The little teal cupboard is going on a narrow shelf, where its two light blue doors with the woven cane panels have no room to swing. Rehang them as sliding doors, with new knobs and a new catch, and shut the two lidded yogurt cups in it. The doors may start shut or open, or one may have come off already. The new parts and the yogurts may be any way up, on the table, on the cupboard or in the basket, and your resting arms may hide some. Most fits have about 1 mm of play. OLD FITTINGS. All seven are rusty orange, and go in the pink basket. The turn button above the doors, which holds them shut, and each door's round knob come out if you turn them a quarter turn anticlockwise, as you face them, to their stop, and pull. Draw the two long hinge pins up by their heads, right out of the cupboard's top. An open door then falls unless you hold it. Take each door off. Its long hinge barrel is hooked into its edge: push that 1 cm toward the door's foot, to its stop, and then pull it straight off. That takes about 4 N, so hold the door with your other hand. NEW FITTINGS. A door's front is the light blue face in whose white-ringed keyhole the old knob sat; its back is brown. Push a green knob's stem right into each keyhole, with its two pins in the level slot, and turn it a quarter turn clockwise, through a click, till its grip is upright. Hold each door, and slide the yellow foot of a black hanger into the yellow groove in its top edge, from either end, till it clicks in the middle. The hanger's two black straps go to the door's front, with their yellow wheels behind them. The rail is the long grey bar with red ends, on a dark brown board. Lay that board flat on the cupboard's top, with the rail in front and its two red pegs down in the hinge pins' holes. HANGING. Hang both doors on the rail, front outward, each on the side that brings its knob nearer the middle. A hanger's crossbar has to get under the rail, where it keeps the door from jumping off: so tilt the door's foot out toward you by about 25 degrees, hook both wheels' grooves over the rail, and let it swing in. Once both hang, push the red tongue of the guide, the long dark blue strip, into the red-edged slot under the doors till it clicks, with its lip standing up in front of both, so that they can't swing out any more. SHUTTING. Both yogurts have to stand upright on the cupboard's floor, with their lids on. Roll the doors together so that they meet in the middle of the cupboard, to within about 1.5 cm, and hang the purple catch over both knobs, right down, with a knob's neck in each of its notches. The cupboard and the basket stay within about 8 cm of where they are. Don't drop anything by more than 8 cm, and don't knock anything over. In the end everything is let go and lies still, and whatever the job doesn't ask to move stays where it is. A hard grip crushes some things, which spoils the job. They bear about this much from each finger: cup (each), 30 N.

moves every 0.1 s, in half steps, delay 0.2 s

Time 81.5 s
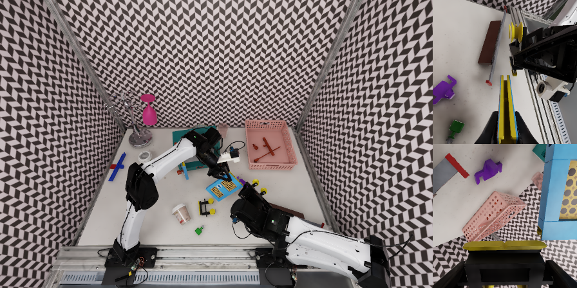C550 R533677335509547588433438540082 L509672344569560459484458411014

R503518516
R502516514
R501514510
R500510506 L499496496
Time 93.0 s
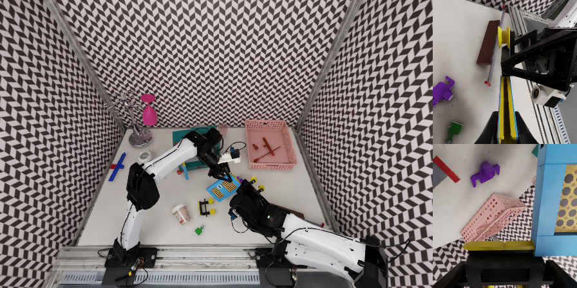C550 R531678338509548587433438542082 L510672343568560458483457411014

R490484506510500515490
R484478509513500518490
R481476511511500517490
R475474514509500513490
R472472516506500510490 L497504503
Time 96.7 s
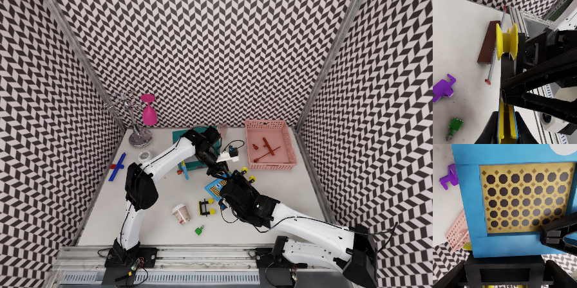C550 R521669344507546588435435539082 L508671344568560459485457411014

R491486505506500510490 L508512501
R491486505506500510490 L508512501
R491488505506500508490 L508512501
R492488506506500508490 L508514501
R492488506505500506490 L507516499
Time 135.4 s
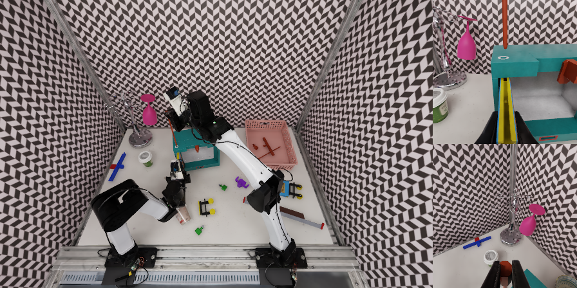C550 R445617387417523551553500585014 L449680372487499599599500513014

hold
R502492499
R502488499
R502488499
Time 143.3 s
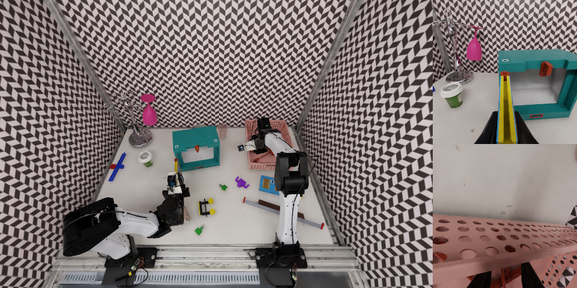C550 R546705413488589543475455586033 L451673352486499599599500514014

R500498497
R500496500
R498496501
R498494501
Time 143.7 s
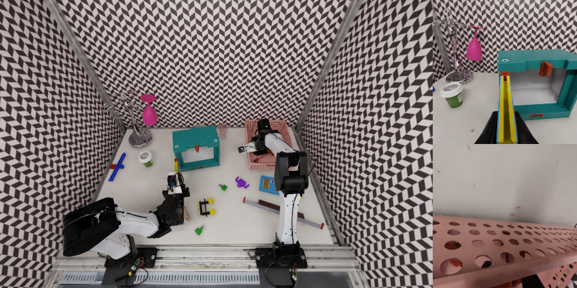C550 R547707411488591541475458587033 L451673352486499599599500514014

R498494501
R498496501
R498496501
R498496501
R500496503
R500496503
R498496501
R498496501
R498496501
R498496501 L507504496498504513490
R500496503 L512508492495510525490
R498496501 L519510489493514538490
R500496503 L522514486492518546490
R498496501 L525520484490520550490
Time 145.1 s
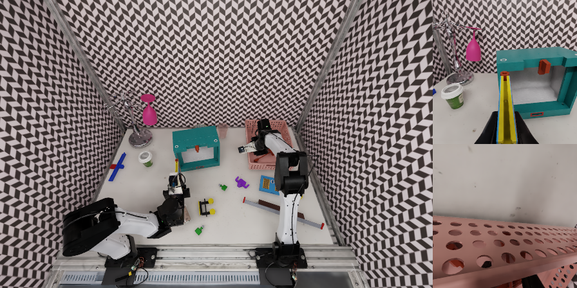C550 R547707411488591541475458587033 L452672351487499599599506513014

R498496501 L527526482490522556490
R500496503 L526530481491522557490
R500496503 L526532481491524557490
R498496501 L526530481491524557490
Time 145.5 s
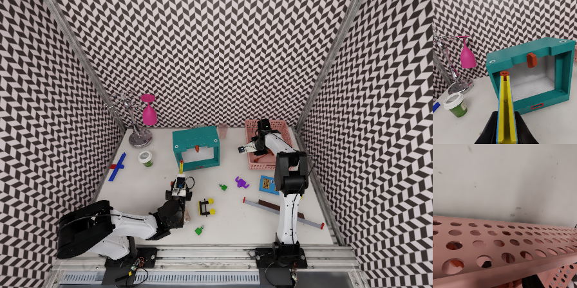C550 R547707411488591541475458587033 L456673349496501600597526504014

R498496501 L527528482493524556490
L526528481493524556490
R500496503 L526532481494524558490
R500472494497500500500 L526530481496526556490
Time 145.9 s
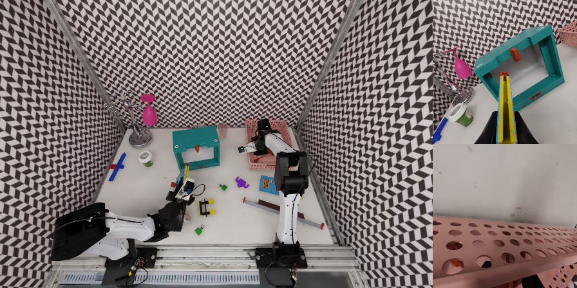C550 R547707411488591541475458587033 L460674347506504600587548493014

R501448486494500500500 L526530481497526555490
R496420480493504501500 L524528482497524552490
R491404474493506504500 L521528482498522549490
R488406471491508505500 L517526486500520543490
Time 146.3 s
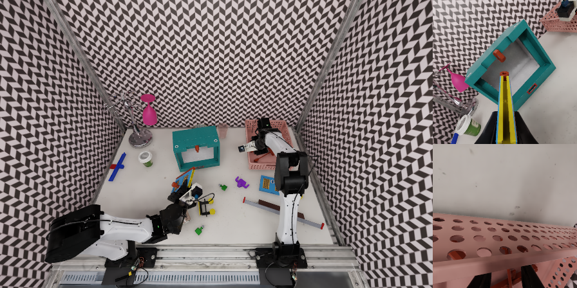C550 R547704411488591539475459588033 L464676344516508598571568483014

R477422451487518509500 L517522486498518538490
R460444432479524513500 L517520486500518537490
R444458416473528515500 L517518486500518534490
R440462414472528516500 L518514487502518533490
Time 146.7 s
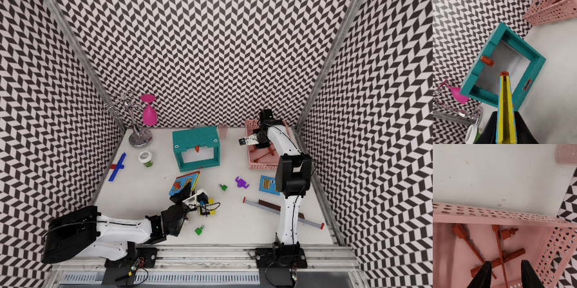C550 R546690408488591539480459589033 L467679342524513596554581476014

R443460417472530516500 L519512489502518533490
R445458418473532518500 L521510487503520531490
R462464437480526514500 L516506491501514523490
R458464436480526514500 L519502492503516521490
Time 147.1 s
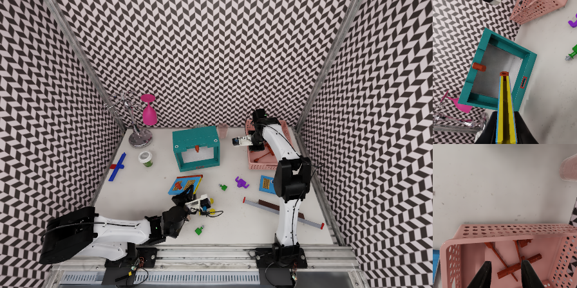C550 R536686397485595529492470595033 L469681340529517594538588472014

R454464434478528514500 L521502490502516524490
R445464429475528516500 L522502489504518526490
R438462424473528518505 L524504488505520527490
R437460420474530519505 L524506488505520530490
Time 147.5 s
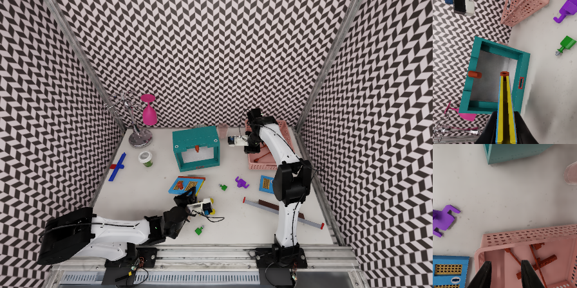C550 R530681390482596523505477597033 L471683339534521592524592470014

R442462423474530519500 L522504489505520527490
R441462422473532518500 L524502488505520527490
R438468421472532519500 L524502488505522527490
R442472426470532518500 L524502488505522527490
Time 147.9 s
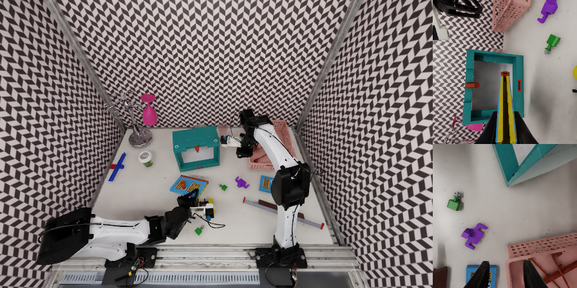C550 R520676380477596515517489598037 L474684337538525589507595470014

R439472426472532519500 L524504488505522527490
R438472424472532519500 L524504488506522529490
R439474429473530518500 L524504488506522526490
R436480425470530518500 L524504488506522526490
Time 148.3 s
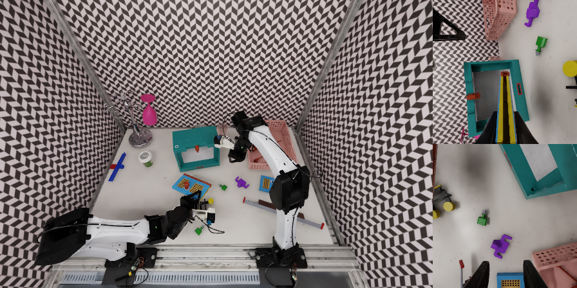C550 R510673371470595508530501595037 L477686335543530585490595472014

R435486424467532517500 L525506486506524526490
R438490427469532516500 L524504488506522526490
R436488425469530516500 L525504486506524526490
R437486430472530516500 L525506486506524526490
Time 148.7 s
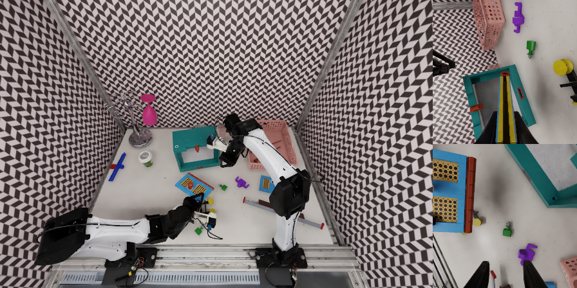C550 R500669361463593502541515590037 L479687333548534581474593476014

R438486437475528516500 L524506488506522526490
R454490455480522514500 L519506492506516519490
R460492463483518511505 L516504494505514515490
R467496468487516509505 L515504495503512510490
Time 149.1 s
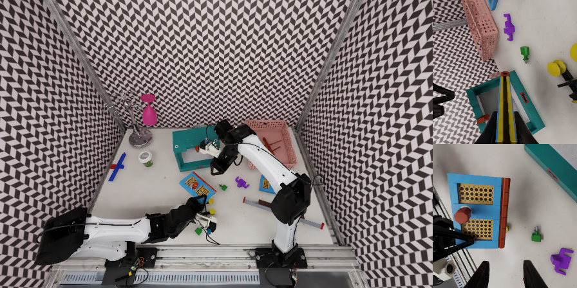C550 R491668350457590495549528583037 L482688331551539577460590482014

R469498466488512508500 L513504497502510509490
R471496467488510508500 L513500497502508506490
R475494474490508506500 L513500500501506504490
R479496478492508506500 L511500501501506504490
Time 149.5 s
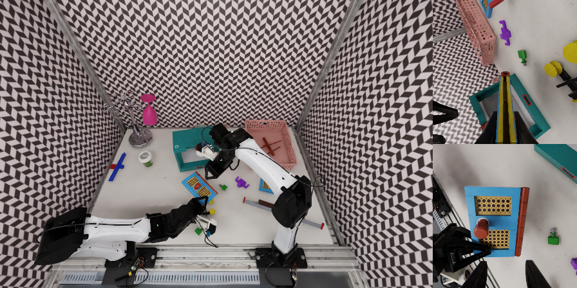C550 R486668346453588493553534578042 L483688330553541574453587486014

R482498479493506504500 L511500501
R483498477494506505500 L511500501503504503490
R483496480494506505500 L510500502
R484496482494504505500 L510500502501504502490
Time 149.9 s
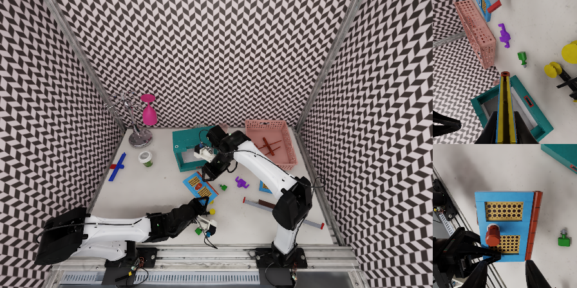C550 R483668343452587491555538575042 L483688330554542573451586487014

R488496486495504504500 L510500502
R492496491 L510500502
R495498491 L508500503
R496498493 L505500503
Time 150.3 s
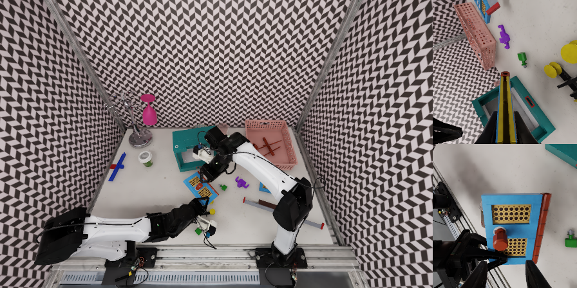C550 R482667342450586491556540573042 L484688330555542573449586489014

R498498491 L503500503
R498498491 L503496503
R498498491 L504496502
R498498494 L503496500
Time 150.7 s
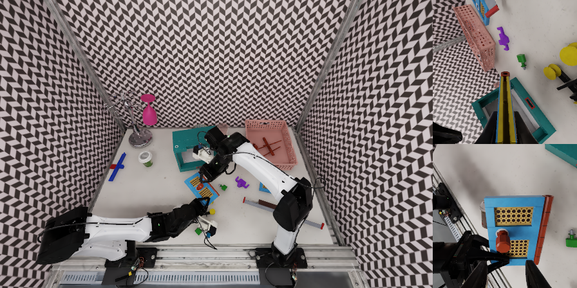C550 R481667341450586491556540572042 L485689330555543572449585489014

L501496502
hold
hold
hold
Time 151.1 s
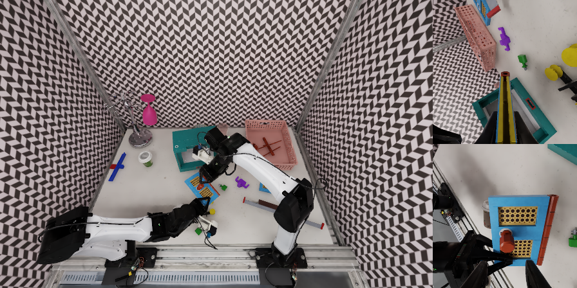C550 R481667341449586490556541572042 L485688330555542572449586489014

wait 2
R494508500
R489516499501498502500
R483524499
R482526500500500503500
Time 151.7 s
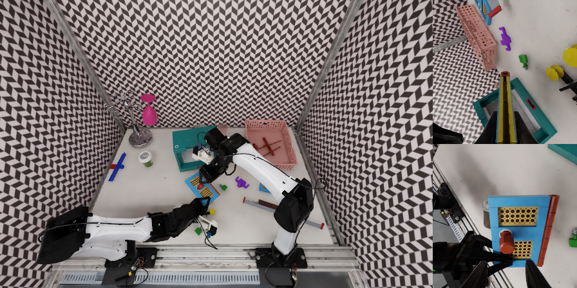C550 R481668340450586490556541572042 L485688330555542572450586489014

R480524501
R481522503
R484520503501500504500
R485514505
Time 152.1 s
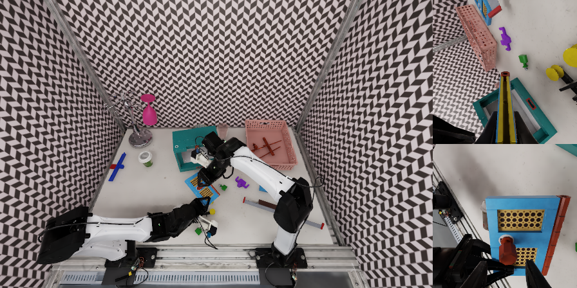C550 R479672339449586489555542572042 L485688330555542572450586489014

R490514503
R490512503
R492516499
R492516499498500501500
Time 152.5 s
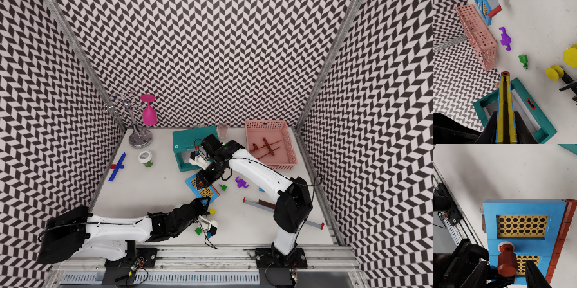C550 R477675339448585489555543572042 L485688330555542572450586489014

R493510501
R494504502
R497502503
R497502503
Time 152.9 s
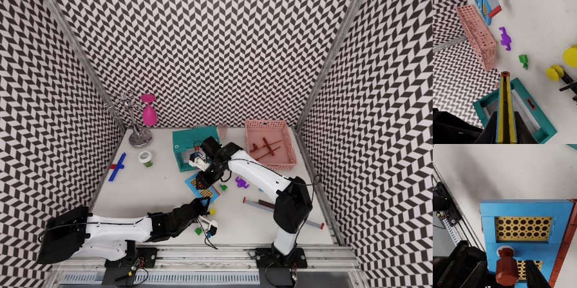C550 R477677339448585489554543572042 L485688330555542572450586489014

R498504501
R498504501
R498504501
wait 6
R500504500499500498492
R500504500499500498492
R500504500499500498484
R500504500499500498484
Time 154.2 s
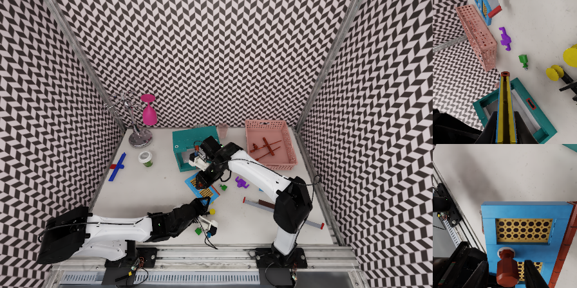C550 R476676339447584489554543572037 L485688330555542572450586489014

R500502500499500498484
R500500500500500500486
R500500500500500500487
R500500500500500500492
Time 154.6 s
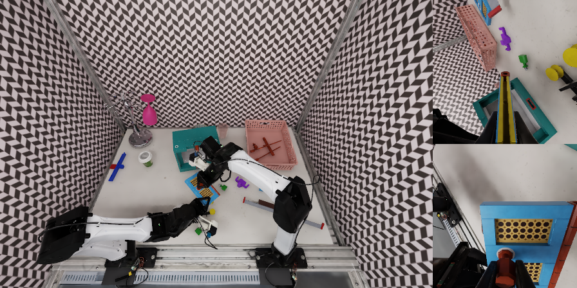C550 R476677339448584489554543572021 L485688330555542572450586489014

R500500500500500500492
R500500500500500500492
hold
hold
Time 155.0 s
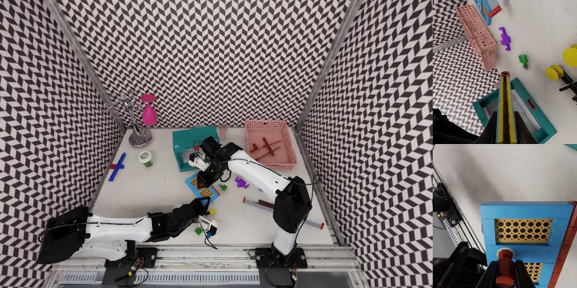C550 R476677339448584488554543572020 L485688330555542572450586489014

hold
R500500500508486501490
R500502500518472503490
R500502500531452505490
R500502500538440507490
R501500502543430508490
R501502502547424509490
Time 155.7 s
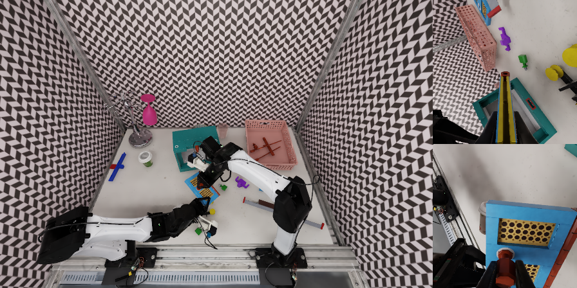C550 R476677339448584488544539581020 L485688330555542572449586489014

R501502504550420510490
R501500504550420510490
R501500504552420508490
R501498504552420508490
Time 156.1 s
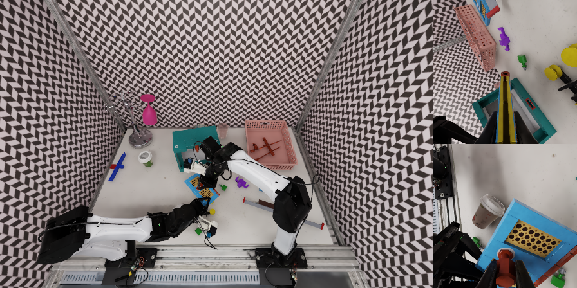C550 R476677338448584488511521597020 L485689330555542572449585489014

R501498504553418510490 L503496500
R501498504553418510490 L503496500
R501498504553418510490 L501496502
R500498506552420511490 L501496502
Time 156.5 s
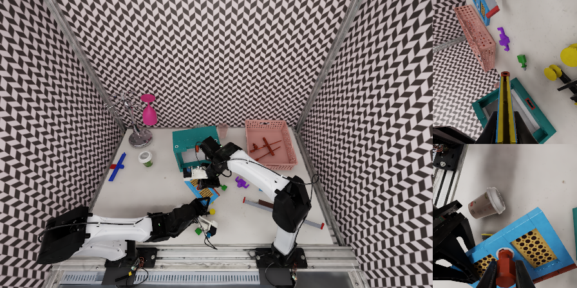C550 R476677338448585487474499597020 L485689330555542572449585489014

R500498506547426509490
R500498506543434508490 L503496500
R498498507531454505490
R498496507521470503490
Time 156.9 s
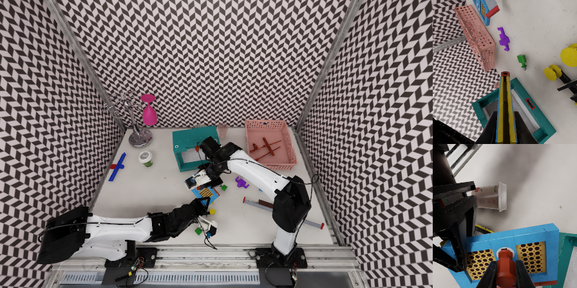C550 R476677338449585487442477578020 L485689330555542572449585489014

R499498508513484502490
R499498508508490501490
R505490509506494500490
R511482509
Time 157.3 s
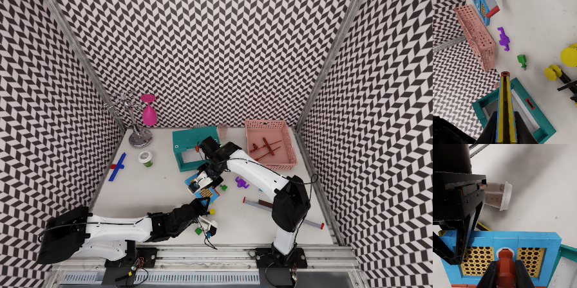C550 R476677338449585486432470567020 L485689330555542572449585489014

R516474510
R519468507
R521464506 L499504498
R521462509 L496508498
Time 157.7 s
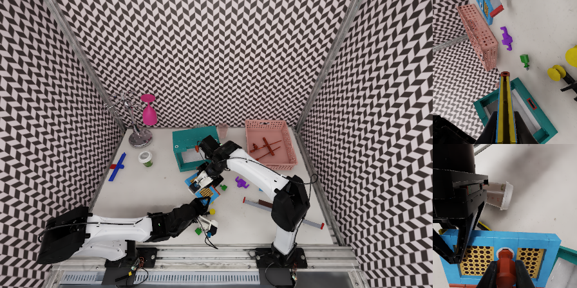C550 R477676338450585486430469564020 L485688330556540572451587490014

R516468507 L496508498
R515476505 L496508498
R514488501 L496508498
R514492498 L499506498
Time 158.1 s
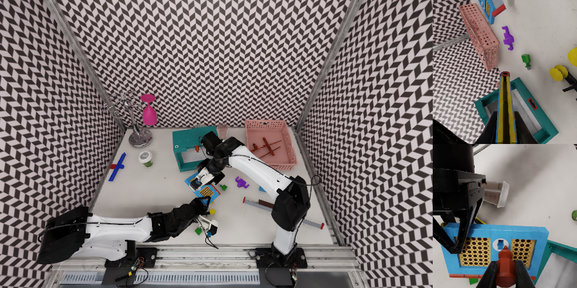C550 R478672340449585488430467563020 L485687330556540573451587490014

R512492498 L499504498
R510490499
R508490501
R506490498
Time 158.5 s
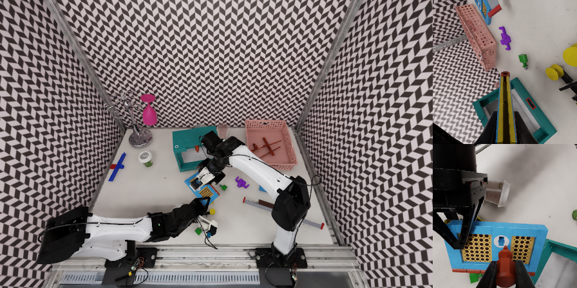C550 R478672340449585487430468563020 L485688330555542572450586489014

R502490499
R500492497
R499492498
R500492500
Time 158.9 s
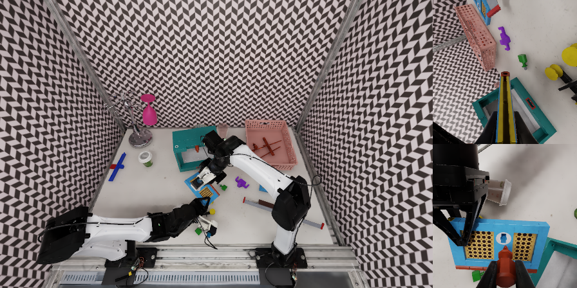C550 R479672340450585487430469564020 L485688330555542572449586489014

R500492500
R500492500
R500494500
hold
hold
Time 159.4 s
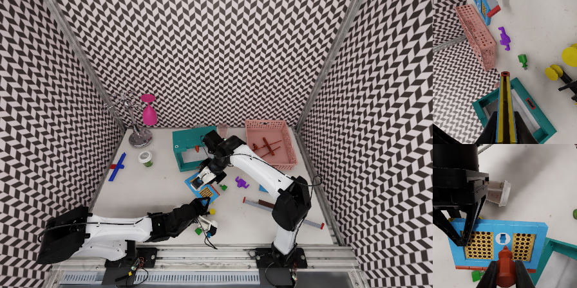C550 R479671340449585487430468564020 L485688330555542572449586489014

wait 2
R527504513502508496490
R555506527502514493490
R553506525502514493490
R566516528500516487490
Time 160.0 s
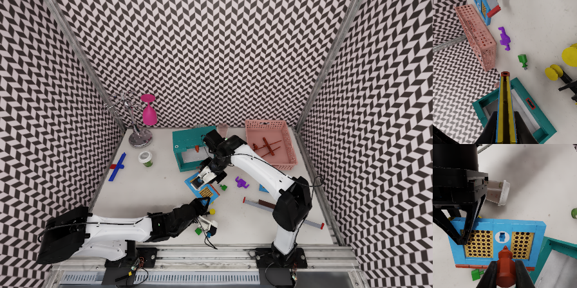C550 R481670341448585489431467565020 L485688330555542572449586489014

R570526530497516484490
R582532535497520481490
R592534543496522480490
R590532541496522480490
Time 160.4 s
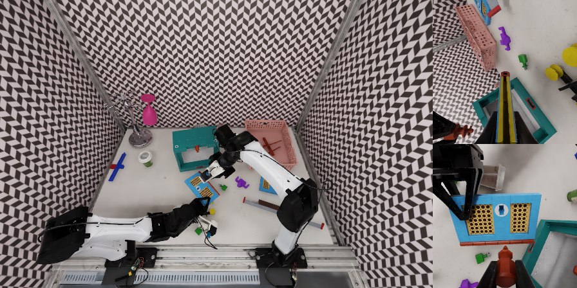C550 R489668347448585495438467571020 L485688330555542572449586489014

R589530540497522481490
R565528526497514484490
R565528526499516483490
R567530529497516481490
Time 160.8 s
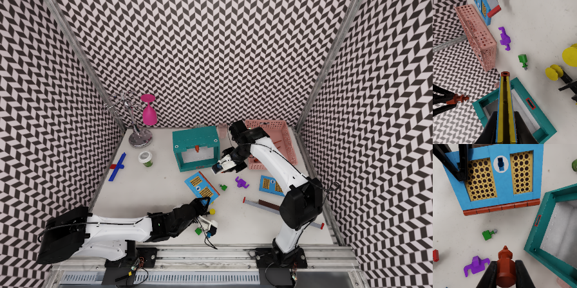C550 R503670355452588501446470578020 L485688330555542572449586489014

R581532539497522481490
R569530531496518483490
R567534532496518483490
R567536535494518484490
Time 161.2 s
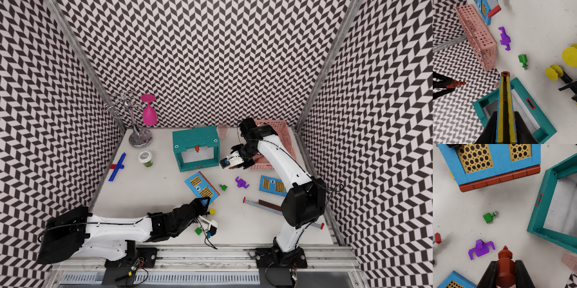C550 R513671361457590507453471583020 L485688330555542572449586489014

R577540544493522482490
R564540538494518484490
R564542538494516484490
R565542539494518484490
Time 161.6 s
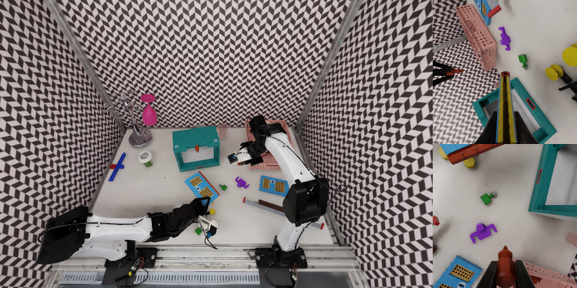C550 R523672366461591512461472588020 L485688330555542572449586489014

R577544550496522483490
R565540542494518484490
R562542542496518483490
R565542545497520484490
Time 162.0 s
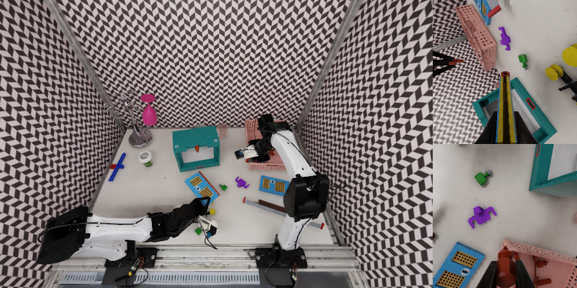C550 R532675372467593514469475592020 L485688330555542572449586489014

R578546552496524483490
R566542543495520485490
R565546542495522485490
R565546542495522485490
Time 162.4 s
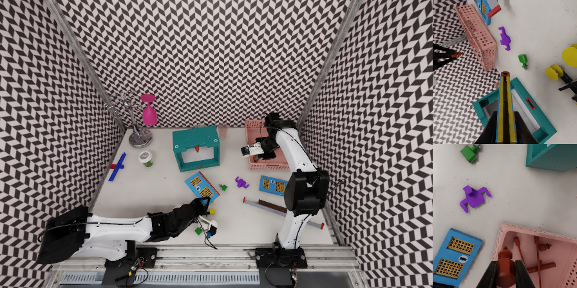C550 R542678378472594518476475594020 L485688330555542572449586489014

R577550550494526484490
R566546543494522487490
R566550541494522487490
R568552539494524487490
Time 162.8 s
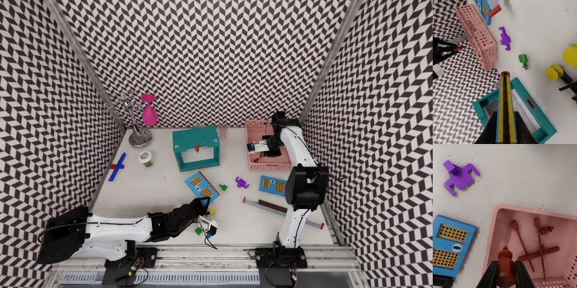C550 R551681384478595521485476596020 L485688330555542572450586489014

R578554549494528484490
R564550538494522487490
R564554538494522487490
R565556539494522487490
